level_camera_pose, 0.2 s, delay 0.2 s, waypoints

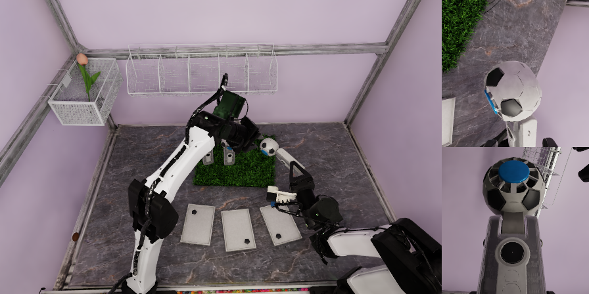R 234 673 471, -20 -16 97, -25 -95 -21, 47. L 114 611 535, 67 67 31, 57 -74 37, 31. Camera 878, -1 77 64, 100 1 0
R559668368480484597475405479047 L529653384567567531557426537031

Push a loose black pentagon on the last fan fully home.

R558667368480483596476405478001 L529654385568567530556426537030
